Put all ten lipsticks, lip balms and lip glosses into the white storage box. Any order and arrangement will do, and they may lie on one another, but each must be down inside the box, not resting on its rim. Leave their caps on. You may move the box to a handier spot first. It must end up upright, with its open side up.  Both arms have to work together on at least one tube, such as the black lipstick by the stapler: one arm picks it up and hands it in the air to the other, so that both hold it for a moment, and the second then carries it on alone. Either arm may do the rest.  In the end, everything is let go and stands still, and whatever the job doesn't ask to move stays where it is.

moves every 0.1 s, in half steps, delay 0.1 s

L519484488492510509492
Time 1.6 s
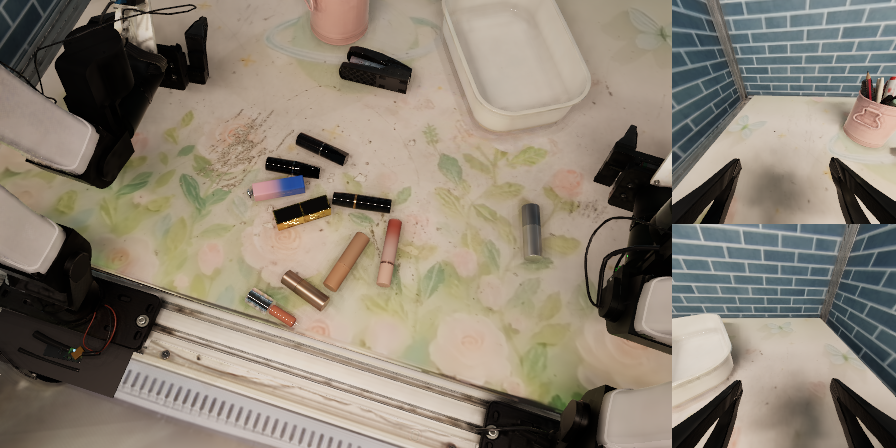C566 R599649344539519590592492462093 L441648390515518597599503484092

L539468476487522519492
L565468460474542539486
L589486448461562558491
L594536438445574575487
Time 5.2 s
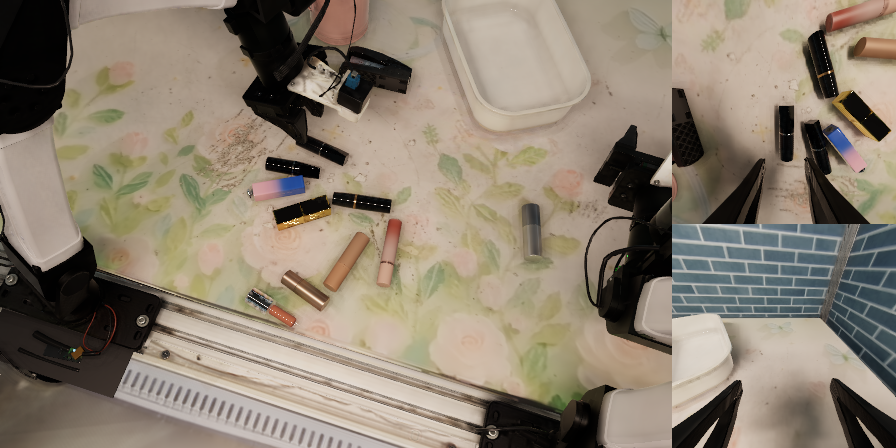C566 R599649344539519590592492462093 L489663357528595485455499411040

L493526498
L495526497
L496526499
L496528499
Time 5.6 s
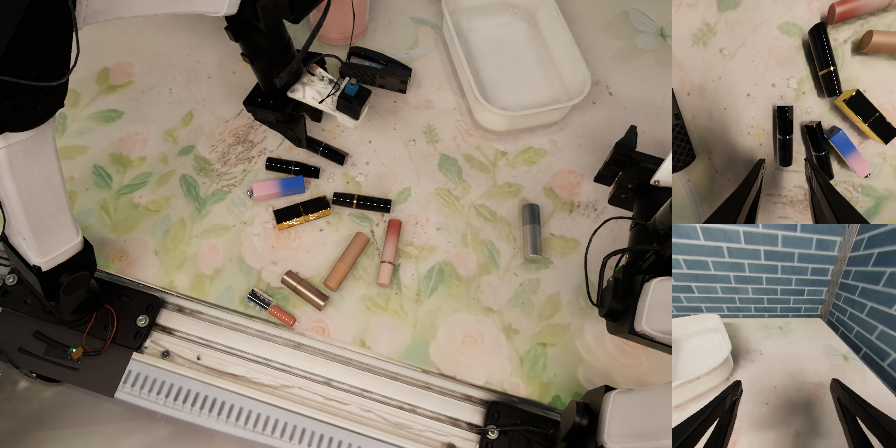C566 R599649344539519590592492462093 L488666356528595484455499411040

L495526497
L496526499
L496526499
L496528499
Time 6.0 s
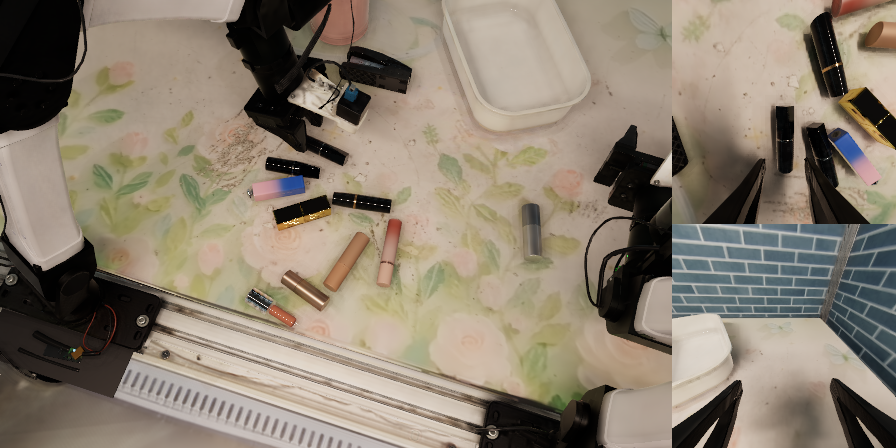C566 R599649344539519590592492462093 L488669356528595484455499411040

L495526497
L495526497
L495526497
L496528499
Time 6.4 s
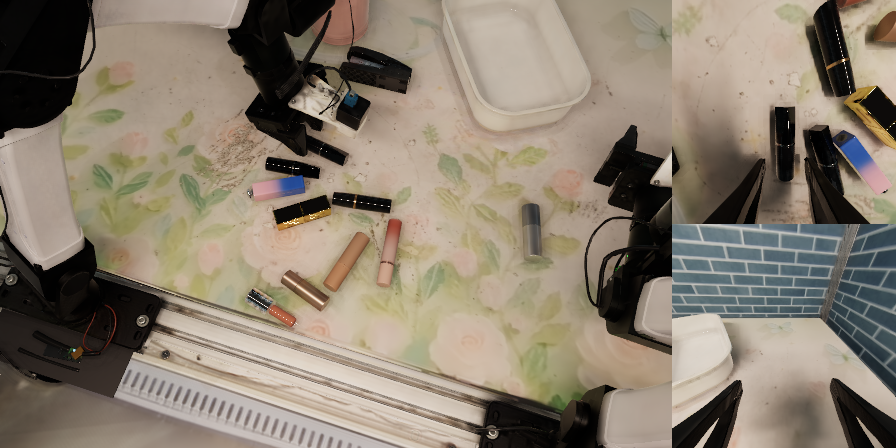C566 R599649344539519590592492462093 L488671356528595484455499411040

L493526498
L495526497
L495526497
L496526499
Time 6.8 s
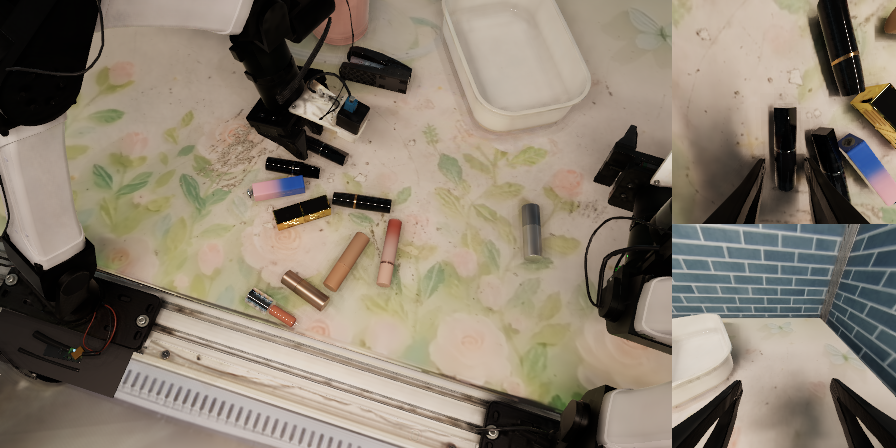C566 R599649344539519590592492462093 L488674356528595484454499411040

L493526498
L493528498
L500500500500500500500
hold
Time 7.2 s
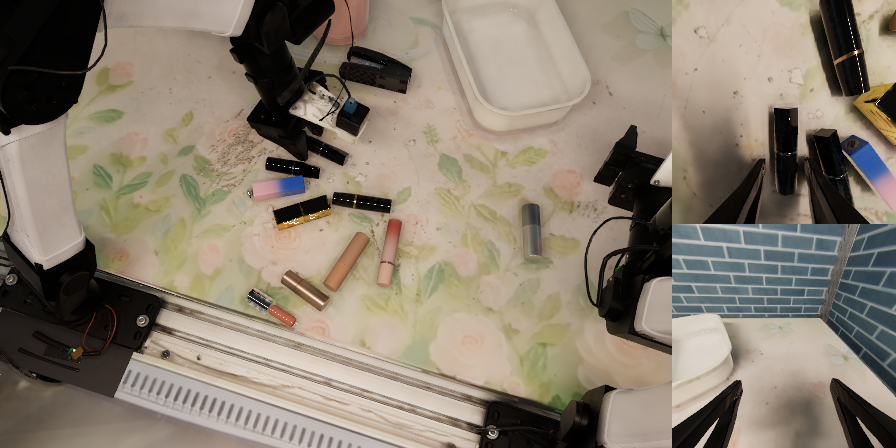C566 R599649344539519590592492462093 L488674356528595484455499411040

hold
hold
L501502502500500500460
L501502502500500500460
L501500502500500500481
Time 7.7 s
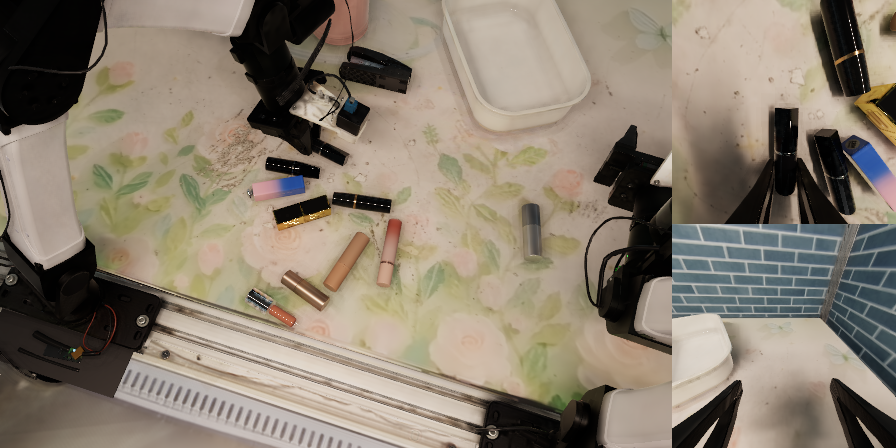C566 R599649344539519590592492462093 L488674356529595484454499411020

L500500500500500500481
L500500500500500500481
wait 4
R482478503492490502491 L500482500503500497490
R464456505487482504491 L500462500505502496490
R428440511467456508486 L504426501521506485490
R398446520448436514491 L509390503536512474490
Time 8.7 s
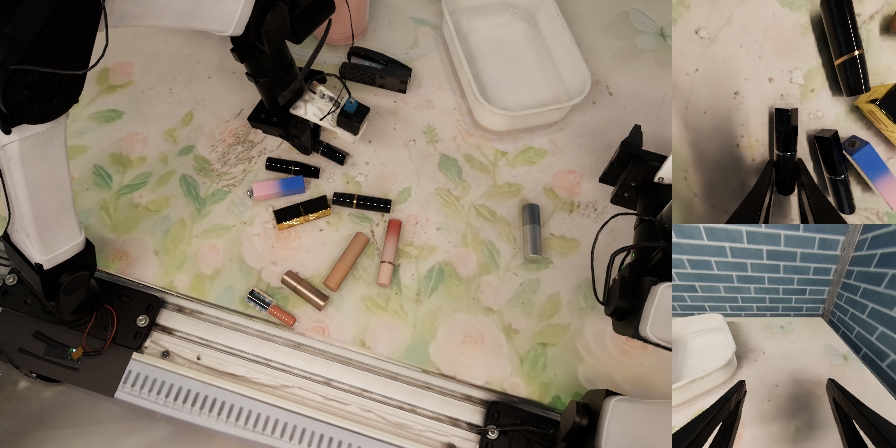C566 R597644344536521591593492465082 L488674356529595484454499411020

R373492515421418522486 L525366507555516461490
R359538503401410526490 L538368509566522455490
R354562486390406531486 L563396508570524454490
R348558475391404533491 L582414515574524453490
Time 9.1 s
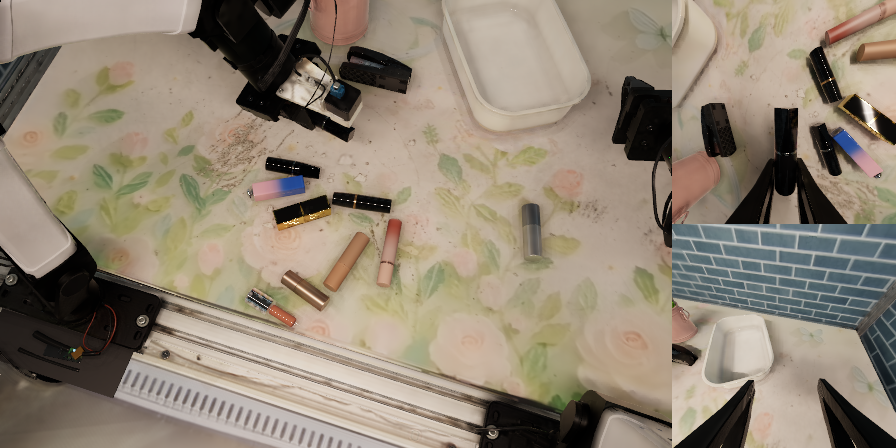C566 R585630351505543590600492499065 L492656356545589502450528418020

R345544465396406536487 L603432521575522450490
R343532455401410538491 L617432528578520445490
R334520450403412538495 L629434534575518444490
R329506447403416540500 L634432537571514445490
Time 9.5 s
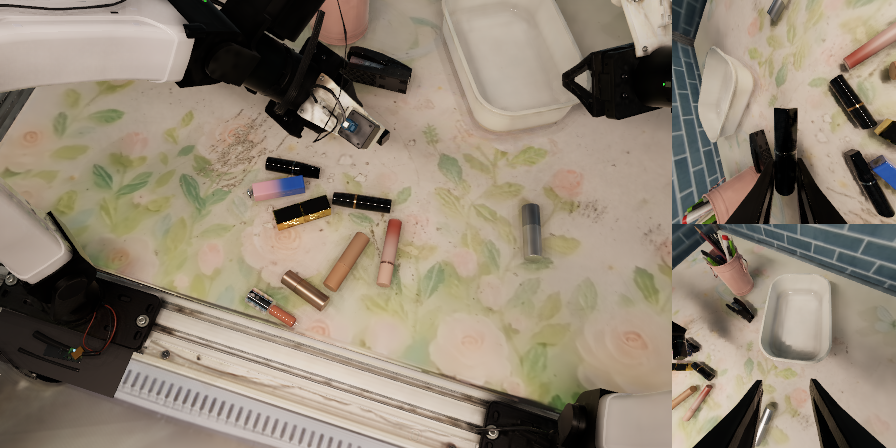C566 R565633356464576555591514540050 L505651354563575518447559439020

R343500445423430529500 L620442537554508457490
R363494439442446524500 L599456531536504468490
R411490435461468516500 L561458528525498478490
R452486450477482513500 L540448528519496480490
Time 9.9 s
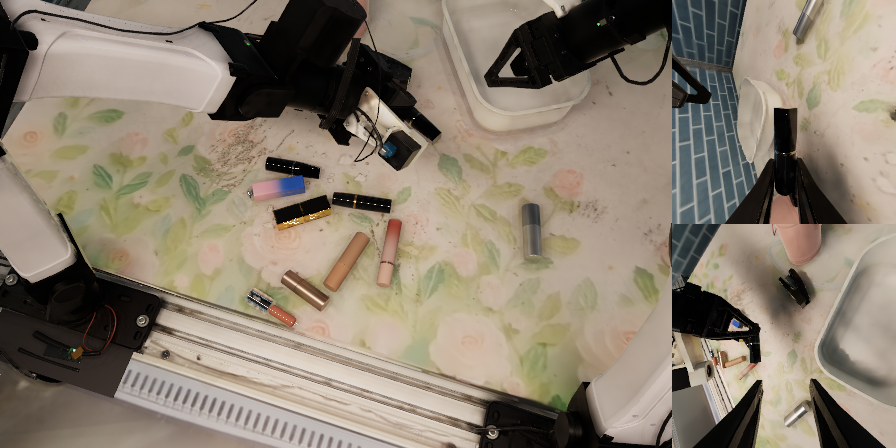C566 R545635357445582516572537559050 L520650356574562525452576456020

R479488466484492511500 L523448522516494483490
R487492477488496510500 L516456518512494486490
R488492483490496509500 L513460517511496486490
R488492487492498509500 L513462515511496488490
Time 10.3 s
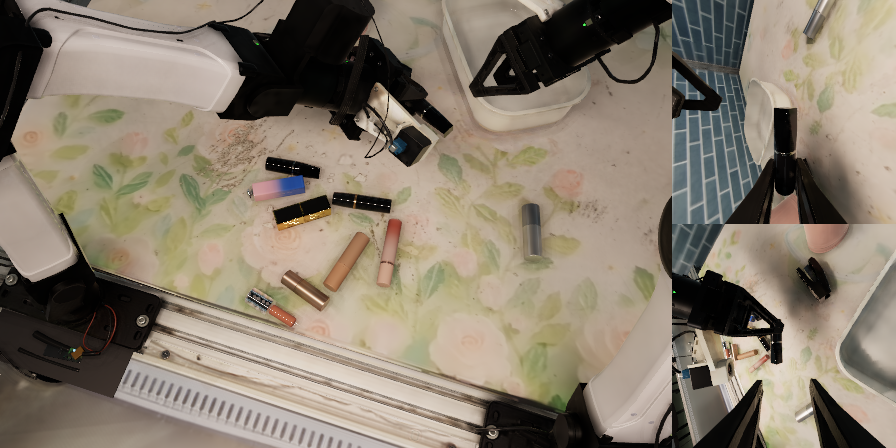C566 R540634352443582506567543561050 L523648357577558527454579459020

R491494490493498506500 L512466513509496489490
R494498493495498506500 L509472510508496491490
L506480505505498494490
L502488499
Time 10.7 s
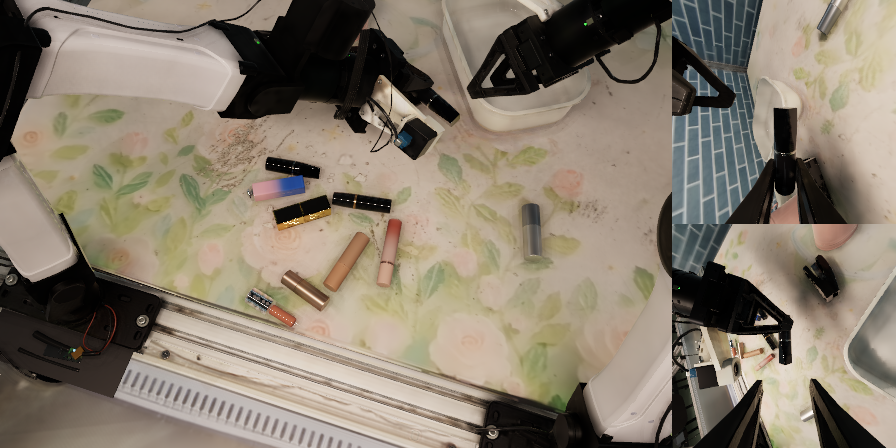C566 R539633351440580503565547560050 L525645359578554531458582462020

L499492498
L499494498
L499494498
L499494498
L499494498
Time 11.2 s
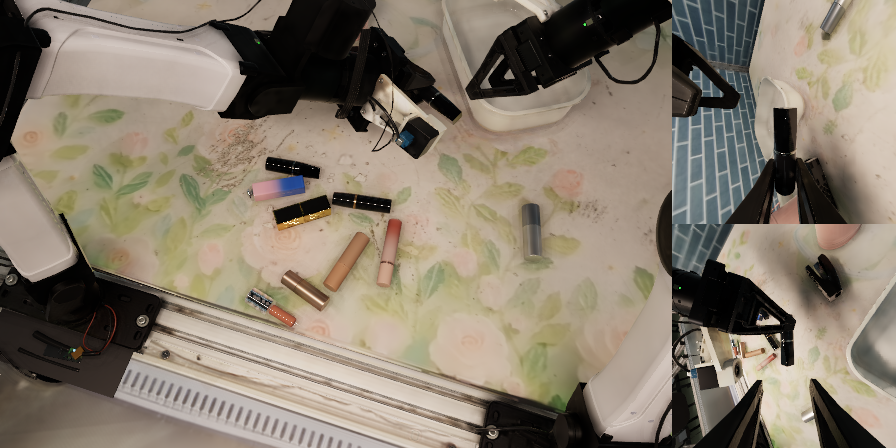C566 R538633350439579502564547560050 L525645359579553531459583462020

L499496498
hold
hold
L498504499
